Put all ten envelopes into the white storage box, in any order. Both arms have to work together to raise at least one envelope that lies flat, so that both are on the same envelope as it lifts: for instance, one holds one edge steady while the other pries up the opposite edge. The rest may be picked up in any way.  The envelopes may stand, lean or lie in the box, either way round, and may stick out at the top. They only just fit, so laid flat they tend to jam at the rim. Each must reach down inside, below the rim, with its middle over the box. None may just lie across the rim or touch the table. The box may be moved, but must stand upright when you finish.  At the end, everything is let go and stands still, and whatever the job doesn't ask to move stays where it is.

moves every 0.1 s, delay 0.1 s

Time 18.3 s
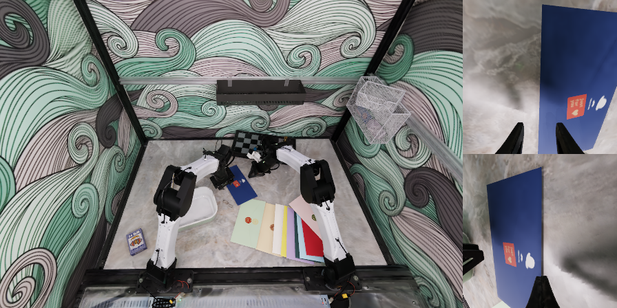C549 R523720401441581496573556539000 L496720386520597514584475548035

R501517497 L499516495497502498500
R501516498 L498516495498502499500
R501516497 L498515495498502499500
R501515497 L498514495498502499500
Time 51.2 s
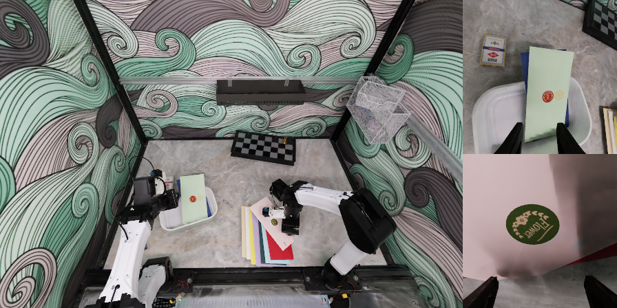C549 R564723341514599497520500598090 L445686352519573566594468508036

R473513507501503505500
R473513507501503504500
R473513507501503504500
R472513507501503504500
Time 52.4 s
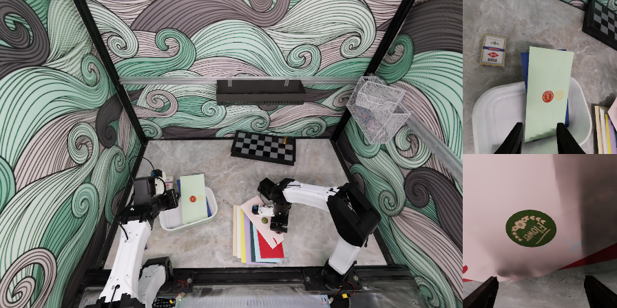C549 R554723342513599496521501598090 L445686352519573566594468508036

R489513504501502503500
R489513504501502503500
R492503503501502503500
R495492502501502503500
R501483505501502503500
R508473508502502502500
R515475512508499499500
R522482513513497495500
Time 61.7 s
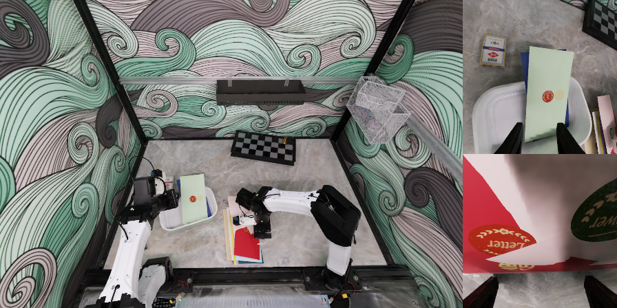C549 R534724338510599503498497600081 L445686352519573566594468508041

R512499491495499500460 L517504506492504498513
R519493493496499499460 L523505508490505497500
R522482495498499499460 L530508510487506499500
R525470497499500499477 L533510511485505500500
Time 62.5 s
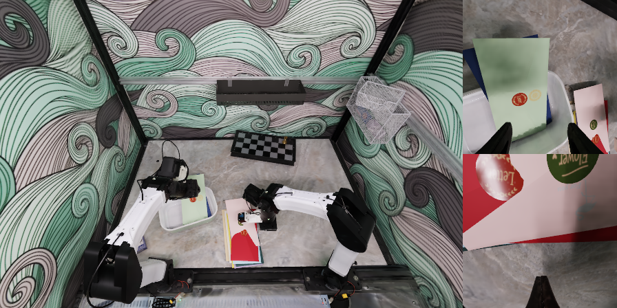C549 R539718335505600501506499600000 L465691362526588540596471500059

R501492496503538515500 L537517510486502512500
R495489500503542519500 L535518511487501512500
R492489501502544521500 L535520509488499512500
R490489501501544522500 L534521510489498512500
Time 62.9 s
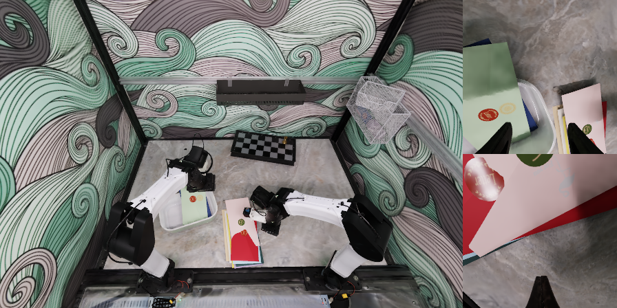C549 R540717333494600503537500593000 L478695368521593529598479496059

R490489501499544523500 L533522509490496512500
R489488502498544524500 L532524508491494511500
R489487503496544525500 L529525505492493511500
R488486503495544525500 L527525503493492510500
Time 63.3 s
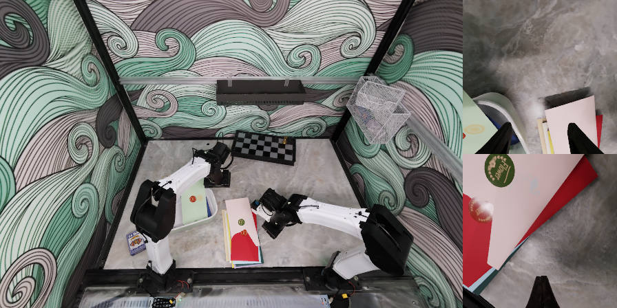C549 R539715331475597508573514567000 L492701375512597521599488498059

R488486504493542526500 L523524502495492509500
R488485504492541527500 L521524501496491509500
R489485505492536526500 L517522500496492508500
R489485505493532524500 L515521499497492508500
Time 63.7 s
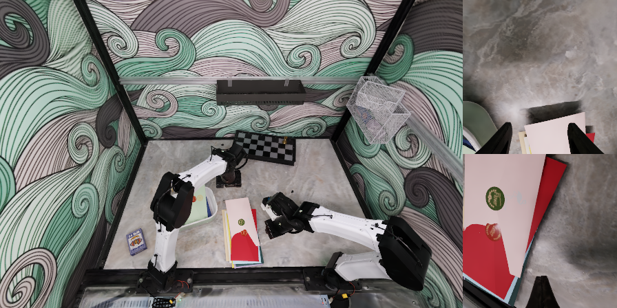C549 R538714329459590512588535532000 L502707378506598519600493503059

R490485507494526521500 L510519497497493508500
R491486507495522518500 L508518496497493507500
R493488508498515514500 L503514495497495506500
R495490508500510509500 L499511494497496506500
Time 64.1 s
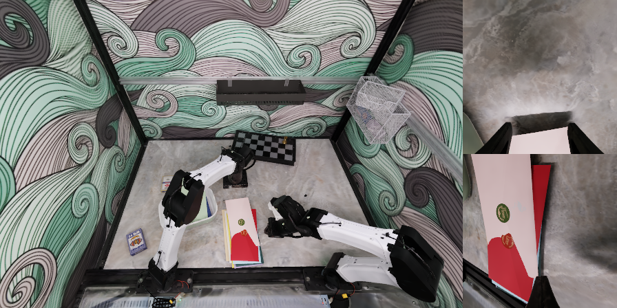C549 R536712329450585515586549512000 L506710379503598518600496507059

R496491508502506506500 L496508493498497505500
R497492508502504505500 L496507493498498505500
R498493507503503504500 L496508492498498505500
R498493507503502504500 L496508492497499505500
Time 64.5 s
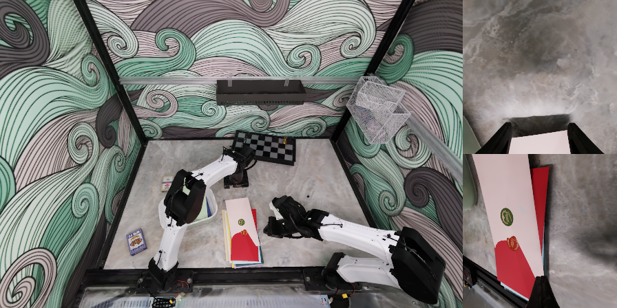C549 R535711329447583516585553506000 L506711380502598519599496510059

R499494505503501503500 L497508493498499504500
R500496504 L497507495498499503500
R500499502 L497504497
L498502498
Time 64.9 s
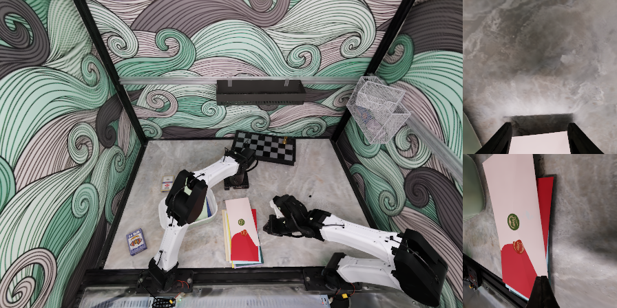C549 R535709331445581519583555506000 L506712378499598517599500511059

L499502499
L499502499
L499502499
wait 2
L502509494
L505517488
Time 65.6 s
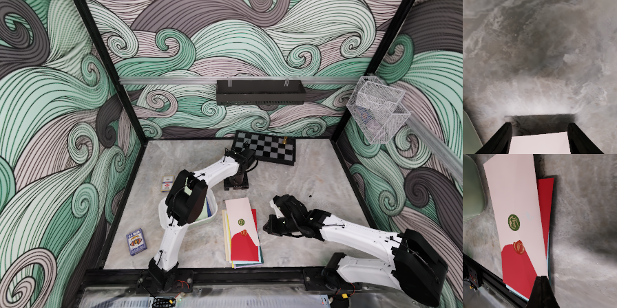C549 R535709331445581519583555506000 L505713377497599516599501511059

L506522489
L508520495
L507515501503500497500
L506514502503500497500
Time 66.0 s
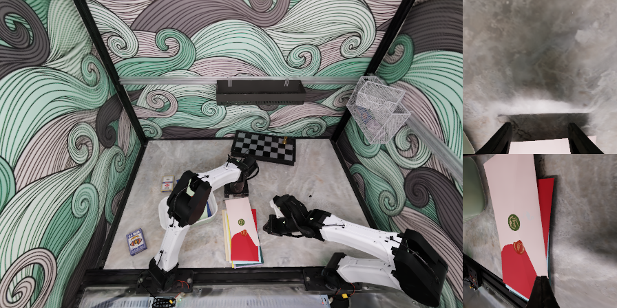C549 R535709331445581519583555506000 L506720372495599513599503510059

L505510497503500497500
L506506493503500498500
L507501488503500498500
L508496486503500497500
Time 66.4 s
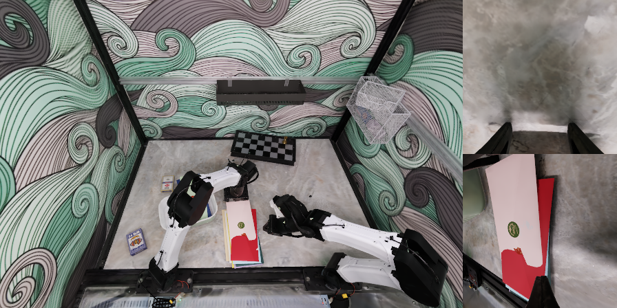C549 R535709331445581519583555506000 L506725371496599515599503510059

L507496481501500497500
L505496478
L504496478
L503496478
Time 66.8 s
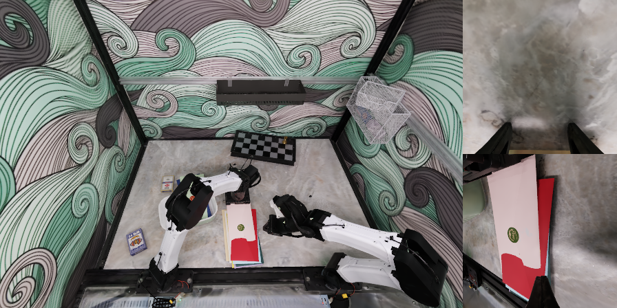C549 R535709331445581519583555506000 L507725366496598518599502510059

L503496481
L502496483
L502494489
L501492493
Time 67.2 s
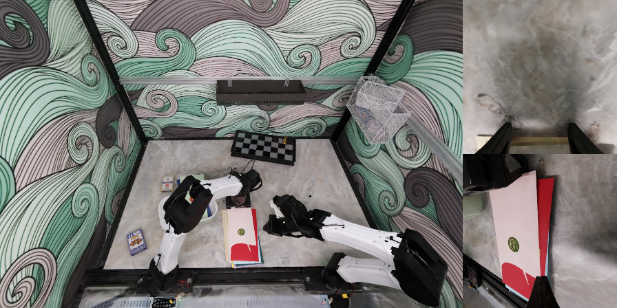C549 R535710331445581519583555506000 L508725362497598518599502511059

L501485498
L500478501
L501469503
L504461506500501497500
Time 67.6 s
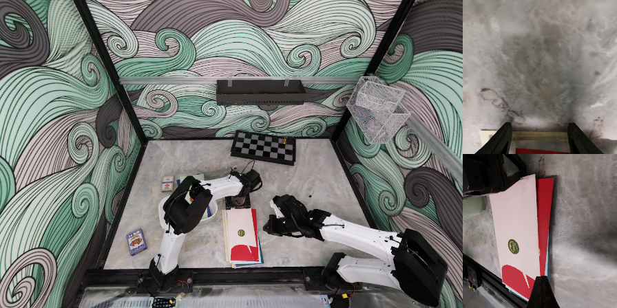C549 R535710331445581519583555506000 L507724361495599516599503511059

L504466505501501496500
L502474503501501497500
L500480502501501497500
L502481503501501496500
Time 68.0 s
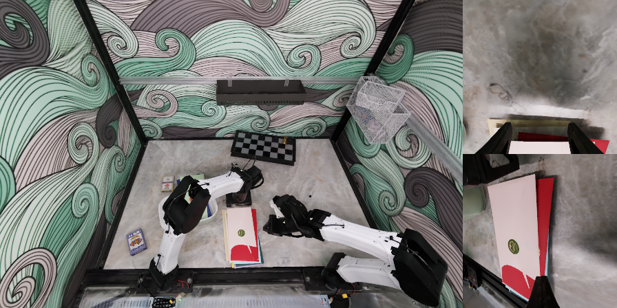C549 R535710331445581519583555506000 L508720361494599515599504511059

L504481505502501495500
L504481505502501495500
L504483506503501496500
L503487505502500497500
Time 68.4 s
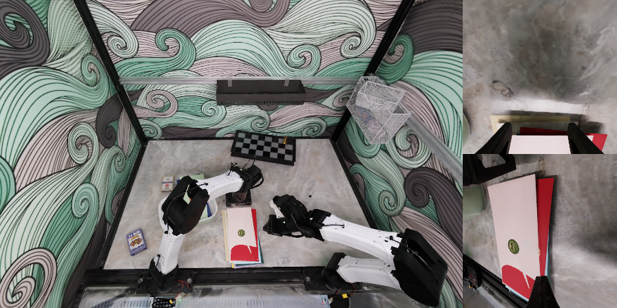C549 R535710331445581519583555506000 L508717362496599515599503510059

L501495503
hold
L499503499
L499503499
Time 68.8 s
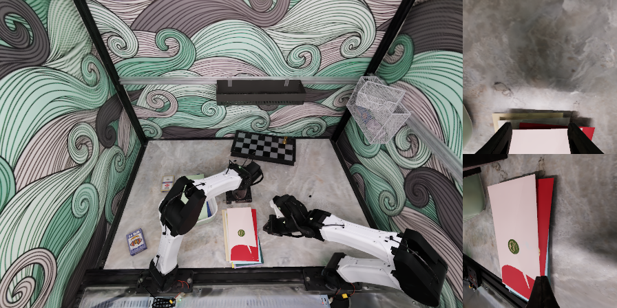C549 R535710331445581519583555506000 L509714363498599517599500510059

L500503499
L500502499
L500503499
L500502499
L500502499
L500502499
L500502499
L500502499
L500502499
L500502499
L500502499
L500502500
L499502500
R501504500 L495498485498499499500
R501508500 L490495469496497498500
R501513500 L483492446497498494500
R500514501501499500500 L484483432501500488500
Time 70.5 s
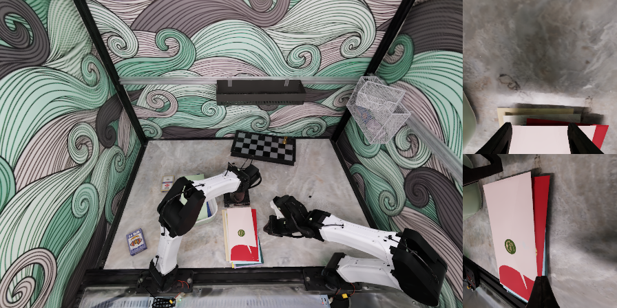C549 R536712330446582518584554505000 L505716357496599513599502511059

R498512503503499501500 L483485429505499480500
R497510504504498502500 L483491436508497475500
R496508504504498502500 L490502456509494471500
R495507504504498502500 L501508472509493469500
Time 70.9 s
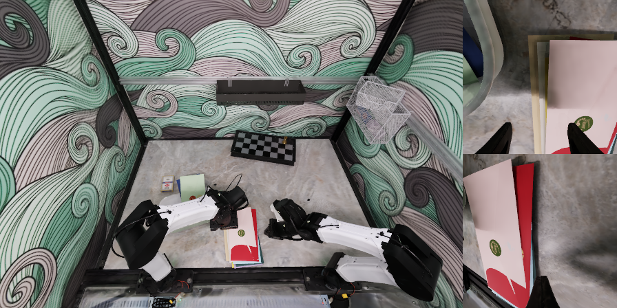C549 R537717329447583517585553505000 L494714332509599514599489510059

R494505504504498503500 L516507491510495471500
R493504503504498503500 L523504500510498474500
R493506503504498503500 L525500507508499480500
R493507503503498503500 L521501508507500486500
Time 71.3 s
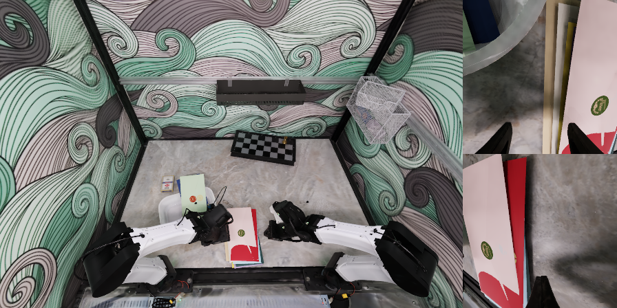C549 R537720330447583517585553506000 L492720325528594522594469513059

R494508503503499502500 L517501508505500490500
R494506503503499502500 L513503505503500493500
R494503503504499503500 L509505503502500494500
R495503504504499503500 L508505502502500495500
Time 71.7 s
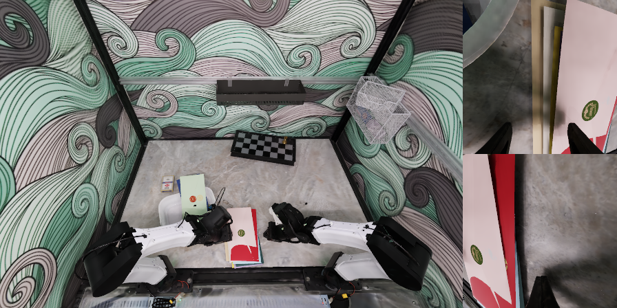C549 R537724330447583517585553506000 L495721326534591525592462512059

R495502503503499502500 L507504502502500496500
R496504502 L506504502501500496500
R498505500 L504505500
R500506499 L503506499
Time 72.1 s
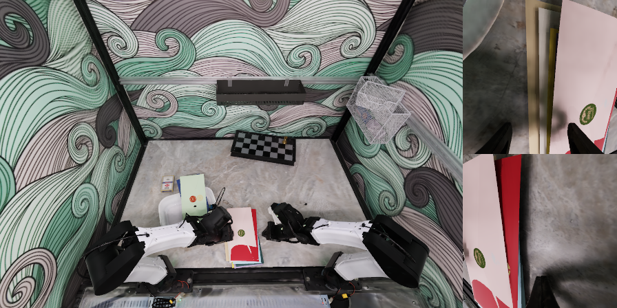C549 R535724331445581519583555508000 L497722327537589527591460511059

R501506498 L501506498
R502506497 L500506497
R503505497 L499506497
R503506496 L499506496
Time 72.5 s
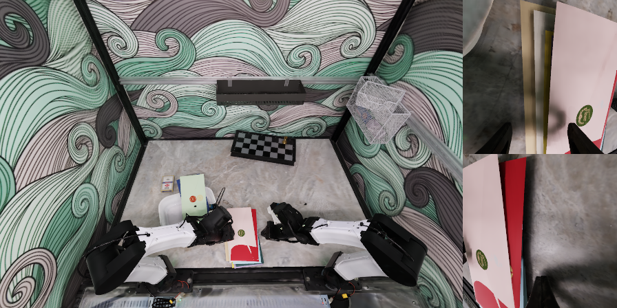C549 R534724331444580519582556508000 L498722328538588527590458511059

R503506496 L499506496
R503506497 L498506496
R503505496 L498507496
R504505496 L497507496
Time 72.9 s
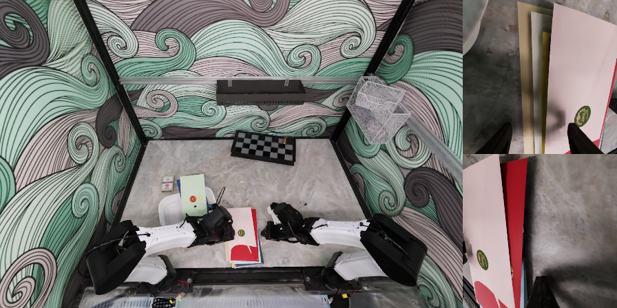C549 R534724331443580519582556509000 L498722328539588528590457510059

R504506496 L496507496
R504505496 L495507495
R504505496 L495507495498500502500
R502508498 L501504498498500502500
R501511500 L507502500498500502500
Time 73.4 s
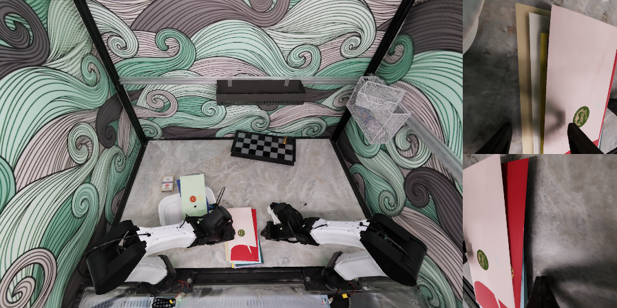C549 R534724331443580520582556509000 L498721328539587529589456510059

R501511499 L510502500498500502500
R504510498498500497500 L510502499
R507510496497501496500 L509502498
R509510495497501495500 L509502499
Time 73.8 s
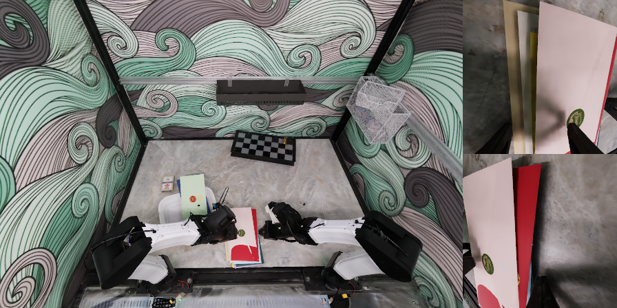C549 R532724333441578521580558511000 L502722329539588528590457510059

R509510495497501495500 L509502499
R509510495497501495500 L510502499
R509510495497501495500 L510502499
R509510495497501495500 L511502499
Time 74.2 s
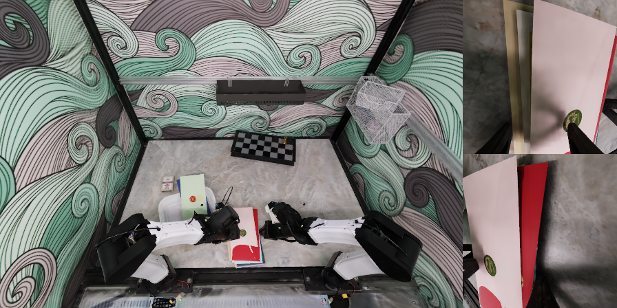C549 R532724333441578521580558511000 L504722329538588527590458510059

R509510495497501495500 L510502499
R509510495497501495500 L510502499
R509510495497501495500 L510502499
R509510495497501495500 L511503499
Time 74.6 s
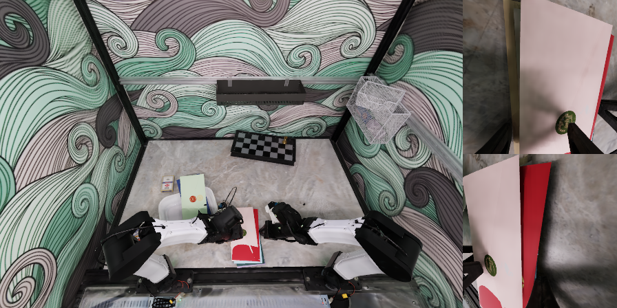C549 R532724333441578521580558511000 L507722329538588527590458510059

R509510495497501495500 L512503499
R509510495497501495500 L511503499
R509510495497501495500 L511503499
R509510495497501495500 L510503499
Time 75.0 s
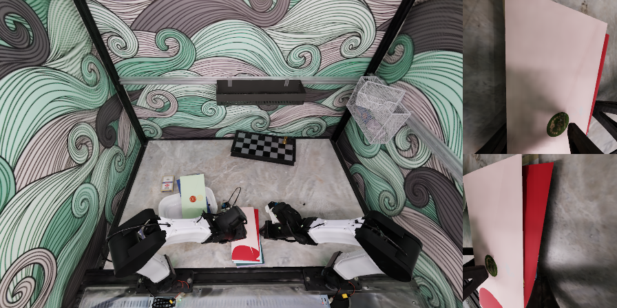C549 R532724333441578521580558511000 L510722329538588528590458510059

R509510495497501495500 L511503499
R509510495497501495500 L513503499
R509510495497501495500 L516503499
R509510495497501495500 L519503499
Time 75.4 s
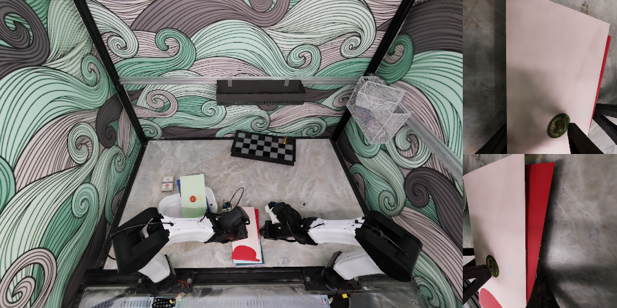C549 R532724333441578521580558511000 L511722330535589528591461512059

R509510495497501495500 L523502499499501496500
R509510495497501495500 L527501499499502493500
R509510495497501495500 L530501499499502490500
R509510495497501495500 L534500499499502487500
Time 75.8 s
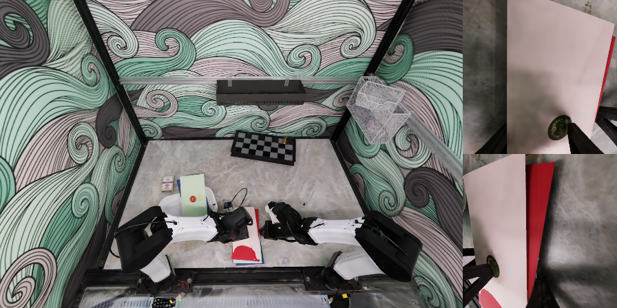C549 R532724333441578521580558511000 L511722330531591529593464513059

R509510495497501495500 L535487499499503487500
R509510495497501495500 L537473499499503488500
R509510495497501495500 L538466499499503485500
R509510495497501495500 L539459499500504481500
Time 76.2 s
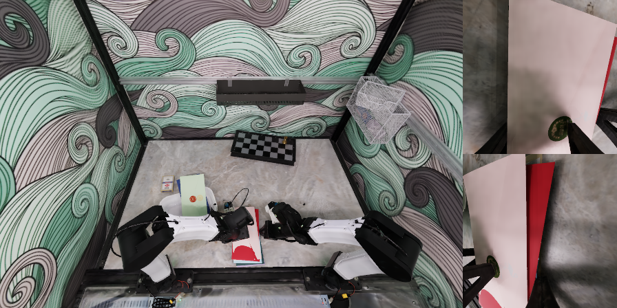C549 R532724333441578521580558511000 L511722329529592528593466514060

R509510495497501495500 L540452502502503474500
R509510495497501495500 L541446505505503469500
R509510495497501495500 L541445507506503465500
R509510495497501495500 L542447509507503462500
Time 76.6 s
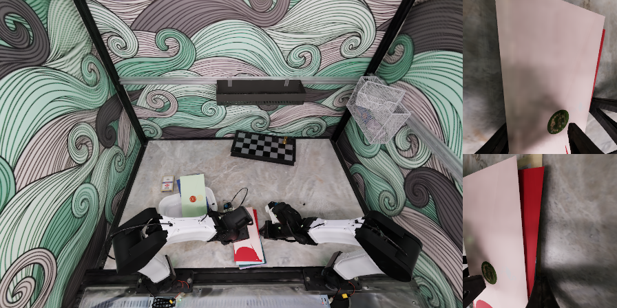C549 R532724333441578521580558511000 L511719327534591525591462515060

R509510495497501495500 L541450510507503460500
R509510495497501495500 L540450510508503459500
R509510495497501495500 L535452511508503461500
R509510495497501495500 L525459510508502467500
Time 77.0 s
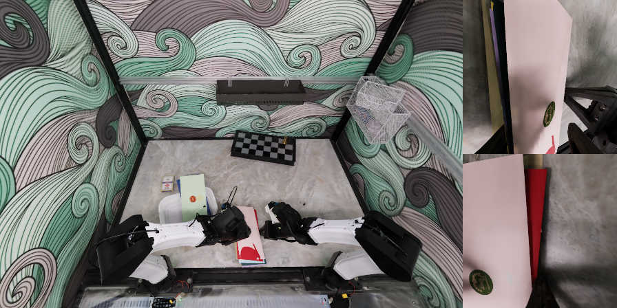C549 R532724333441578521580558511000 L515714327556579527579440513060

R509510495497501495500 L519466509507501476500
R509510495497501495500 L517469508506501482500
R509510495497501495500 L514474509506501483500
R509510495497501495500 L509480508506500482500
